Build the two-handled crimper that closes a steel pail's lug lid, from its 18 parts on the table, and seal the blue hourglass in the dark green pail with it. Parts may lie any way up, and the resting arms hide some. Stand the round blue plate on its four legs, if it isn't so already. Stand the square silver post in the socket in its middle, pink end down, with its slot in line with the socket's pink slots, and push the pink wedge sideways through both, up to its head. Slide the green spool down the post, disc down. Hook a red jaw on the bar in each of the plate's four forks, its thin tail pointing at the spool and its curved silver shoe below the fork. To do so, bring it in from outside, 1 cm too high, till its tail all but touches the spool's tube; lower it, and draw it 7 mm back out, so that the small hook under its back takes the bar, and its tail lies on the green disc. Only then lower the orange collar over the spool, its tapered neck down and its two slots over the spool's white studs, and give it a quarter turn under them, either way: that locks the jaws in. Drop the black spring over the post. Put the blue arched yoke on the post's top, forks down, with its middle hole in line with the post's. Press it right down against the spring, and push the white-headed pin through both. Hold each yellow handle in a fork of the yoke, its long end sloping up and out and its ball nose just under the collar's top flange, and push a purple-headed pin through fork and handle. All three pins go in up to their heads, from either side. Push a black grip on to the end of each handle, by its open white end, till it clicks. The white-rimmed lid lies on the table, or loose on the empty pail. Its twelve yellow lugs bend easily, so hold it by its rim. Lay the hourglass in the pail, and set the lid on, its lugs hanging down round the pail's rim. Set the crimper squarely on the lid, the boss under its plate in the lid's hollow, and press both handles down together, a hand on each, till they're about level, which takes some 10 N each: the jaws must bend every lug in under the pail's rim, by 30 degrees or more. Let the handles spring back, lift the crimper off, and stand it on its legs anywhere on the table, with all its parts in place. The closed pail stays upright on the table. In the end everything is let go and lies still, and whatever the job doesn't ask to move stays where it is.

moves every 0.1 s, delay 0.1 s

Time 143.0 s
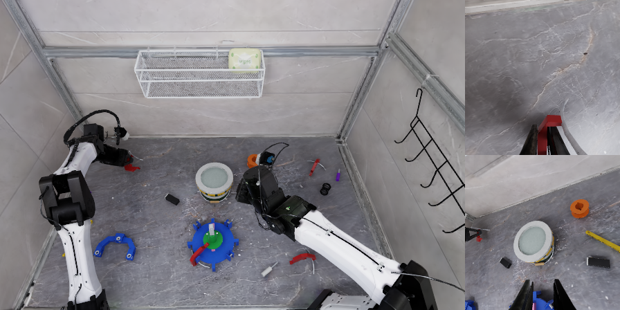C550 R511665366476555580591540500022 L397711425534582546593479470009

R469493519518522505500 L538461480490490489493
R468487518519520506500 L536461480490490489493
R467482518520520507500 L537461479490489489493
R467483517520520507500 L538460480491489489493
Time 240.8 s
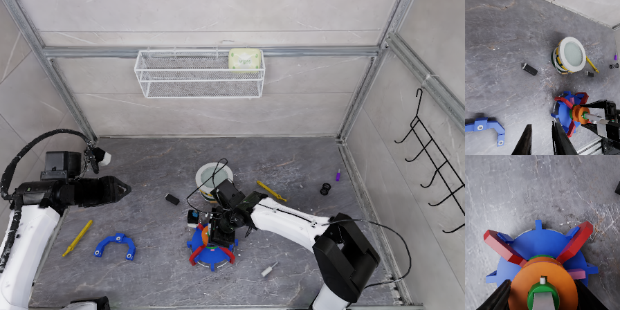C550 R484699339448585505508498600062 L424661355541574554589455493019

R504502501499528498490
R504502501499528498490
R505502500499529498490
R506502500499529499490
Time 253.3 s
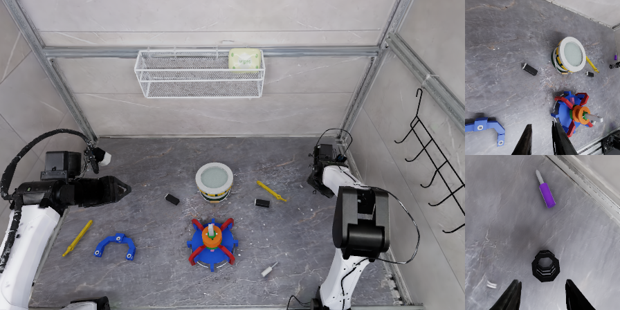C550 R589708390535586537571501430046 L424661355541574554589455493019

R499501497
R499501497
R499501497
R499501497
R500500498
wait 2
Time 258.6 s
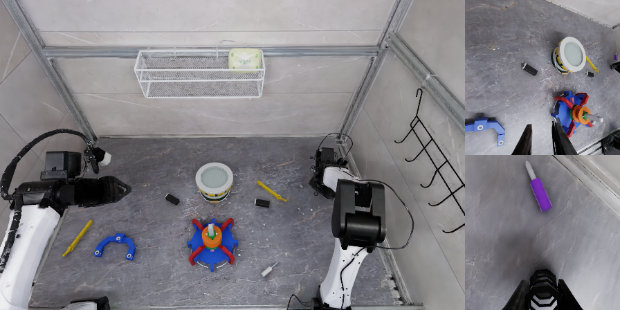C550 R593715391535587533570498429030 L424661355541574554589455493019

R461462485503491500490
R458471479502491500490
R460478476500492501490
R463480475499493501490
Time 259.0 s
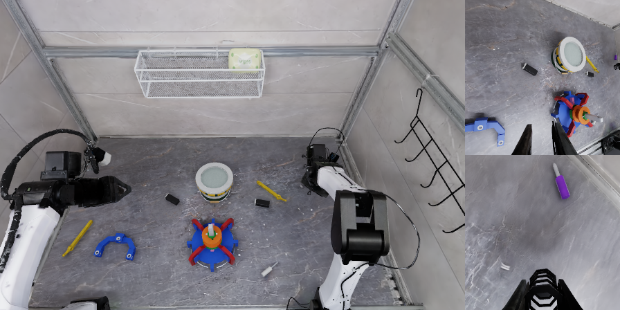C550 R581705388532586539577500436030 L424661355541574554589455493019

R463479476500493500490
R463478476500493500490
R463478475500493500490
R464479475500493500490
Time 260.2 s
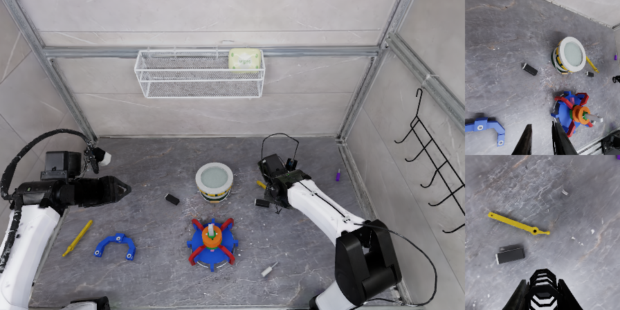C550 R543692368520587544592499461030 L424661355541574554589455493019

R466471479503494501490
R466472478502494501490
R467473478502494500490
R468473478502494500490
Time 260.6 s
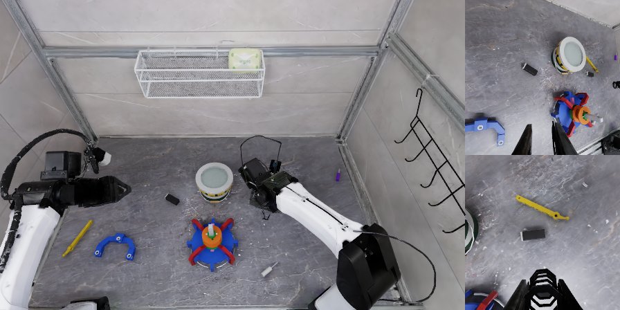C550 R530686362515587547595500470030 L424661355541574554589455493019

R469474478501495500490
R469476478500495500490
R469479478500495499490
R469483478499494498490
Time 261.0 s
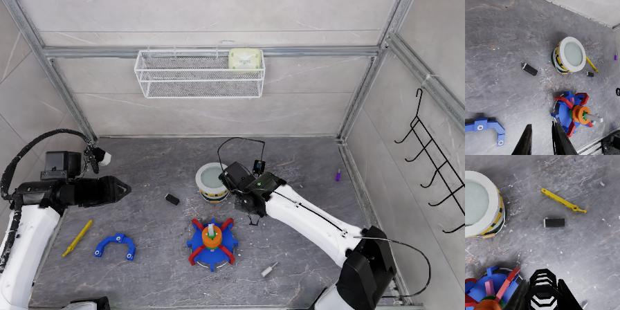C550 R517678356509586550598502479030 L424661355541574554589455493019

R469484477499494498490
R469483478499494498490
R470482479500494498490
R470482479500494498490
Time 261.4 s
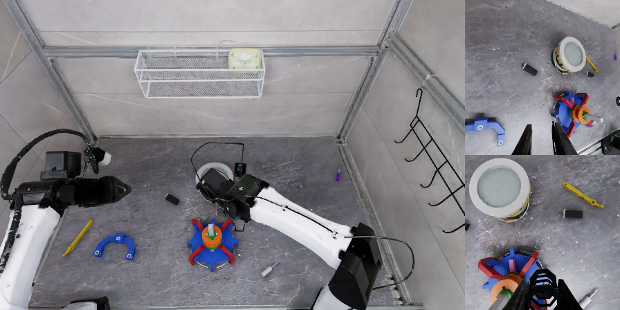C550 R504673350505586551599502488030 L424661355541574554589455493019

R470483479499494498490
R470483479499494497490
R473484480499494497490
R484488484499496497490
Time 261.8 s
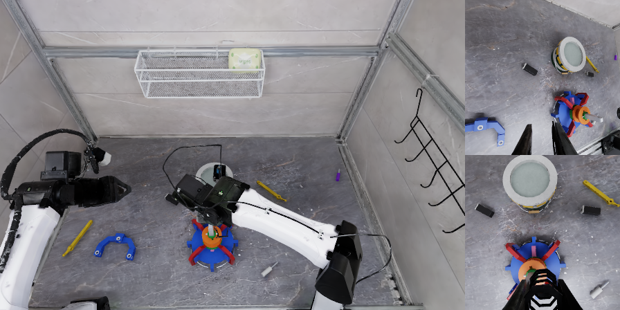C550 R491668344500586551600503497030 L424661355541574554589455493019

R491499487499497497490
R494507490500498497490
R492511491500498497490
R494510493500498497490
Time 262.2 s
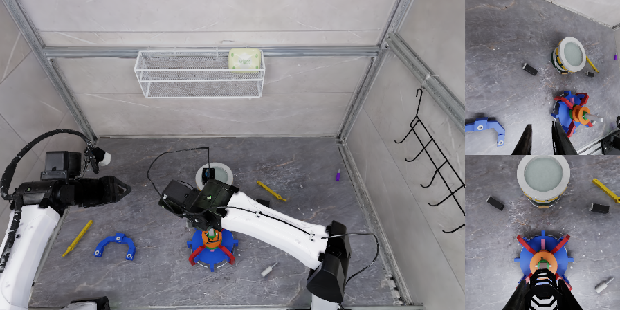C550 R486667340498586551600502501030 L424661355541574554589455493019

R498512497
R501512499
R502512500
R501509500
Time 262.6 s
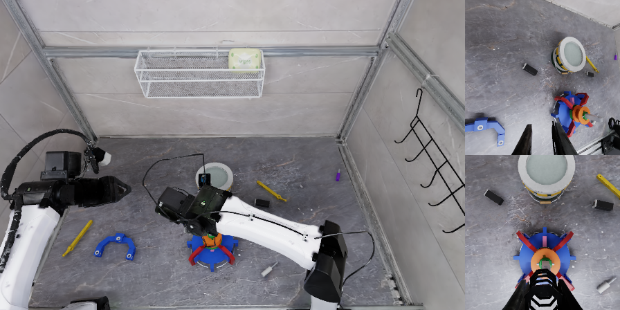C550 R485671338500587550600499502030 L424661355541574554589455493019

R501507500
R501506500
R501506500
hold
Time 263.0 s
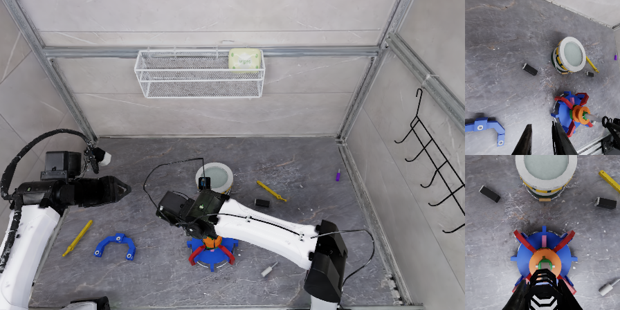C550 R485675339500587550600498502030 L424661355541574554589455493019

R501498500
R502496499
R503496499
R503496499
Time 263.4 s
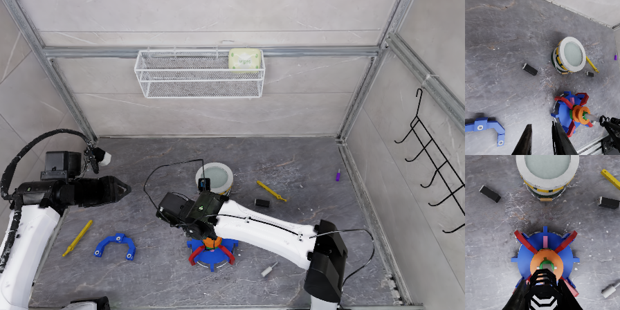C550 R484676339500587550600499502030 L424661355541574554589455493019

R503496499
R503495499
R503496499
R502495499
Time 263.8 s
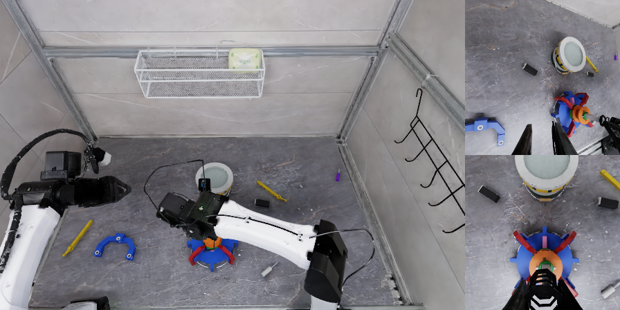C550 R485676339500587550600499502030 L424661355541574554589455493019

R501496499
R500497499
hold
hold
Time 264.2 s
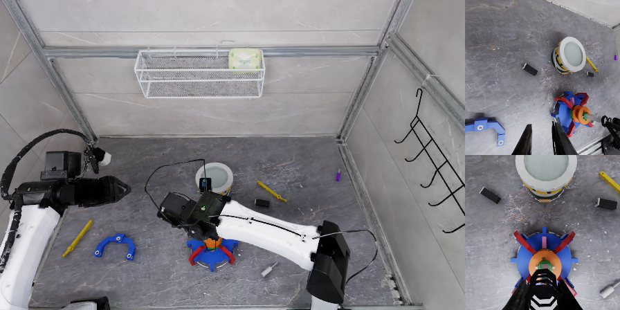C550 R485675339500586551600499502030 L424661355541574554589455493019

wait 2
R502503499
R503505499501500500490
R504507499
R501505500
R498502501
R497501502
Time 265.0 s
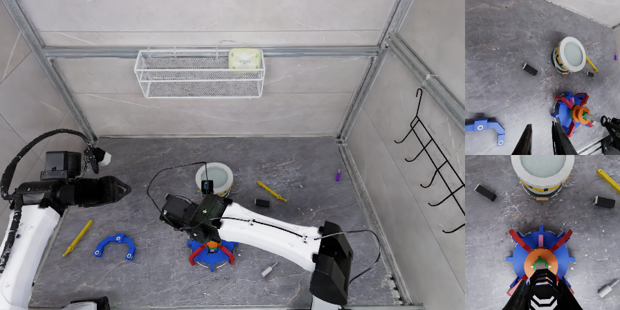C550 R487677338501586551600498502030 L424661355541574554589455493019

R498501501
hold
hold
hold
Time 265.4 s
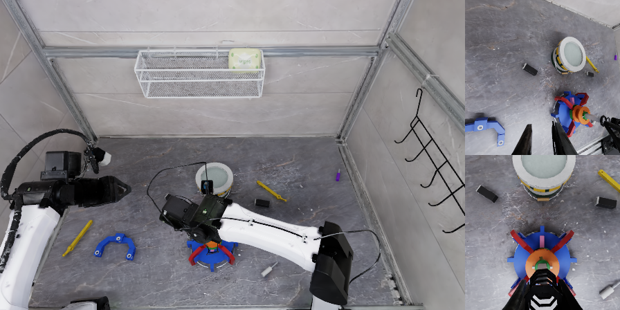C550 R486677338500586551600499502030 L424661355541574554589455493019

hold
hold
hold
hold
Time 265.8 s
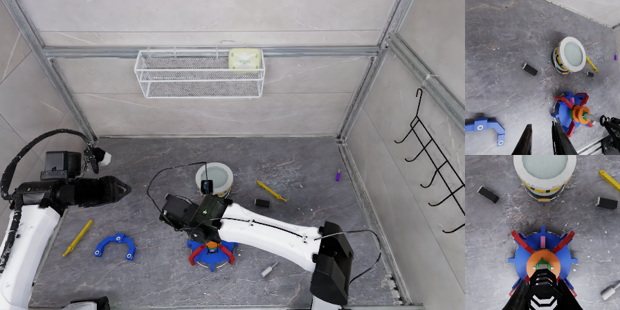C550 R486677338499586552600499502030 L424661355541574554589455493019

R500503500
R500506500
R500506500
R500506500
R499506500
R500505500
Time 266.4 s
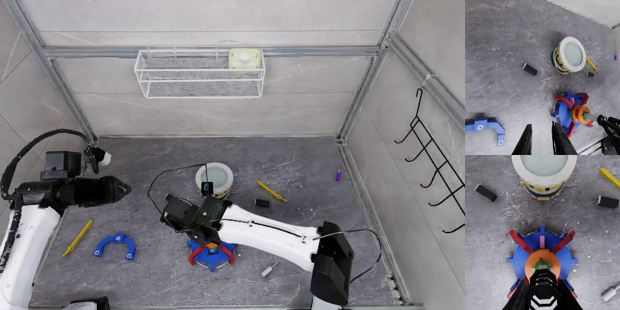C550 R486679338500586552600499502030 L424661355541574554589455493019

R500503500
hold
hold
hold
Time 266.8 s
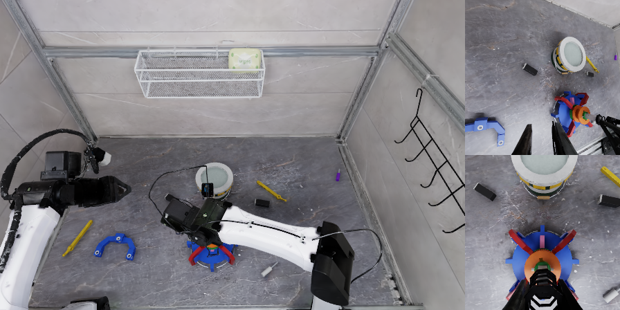C550 R486680338500586552600499502030 L424661355541574554589455493019

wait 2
R500508500
R499515501
R499514501
R499514501
R499513501
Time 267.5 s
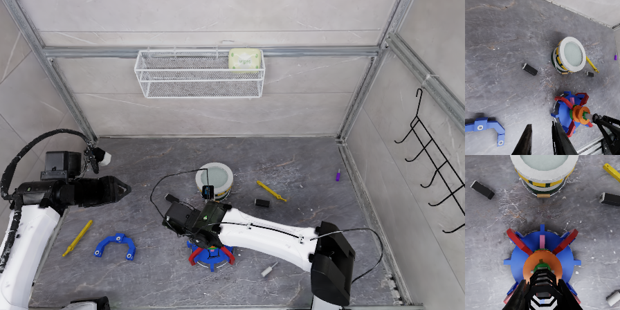C550 R486683338499586552600500502030 L424661355541574554589455493019

R499514501
R499512501
R499512501
R499512501
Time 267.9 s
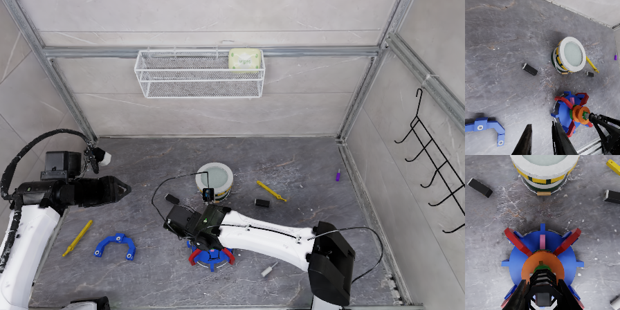C550 R486686338499585552600500502030 L424661355541574554589455493019

R499513501500500500490
R499511501
R499509501
R499505501
